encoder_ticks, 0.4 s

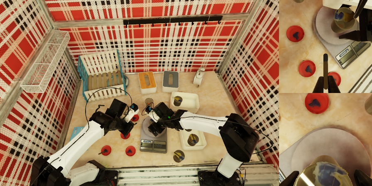R joints 48 100 61 -23 -1 -1, 273 4 67, 30 37 -88, 75 -66 -2, 83. L joints -29 65 51 -48 12 9, 221 139 156, 29 -42 -86, -67 -73 13, 5. Camera -128 67 885, 62 3 -79, 1 -100 -3
2596,3183,2743,1787,2036,2036,83,1720,2787,2628,1498,2190,2147,5

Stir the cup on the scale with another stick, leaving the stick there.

2590,3140,2396,2405,2037,2039,84,1759,3212,3062,1172,2405,2698,0
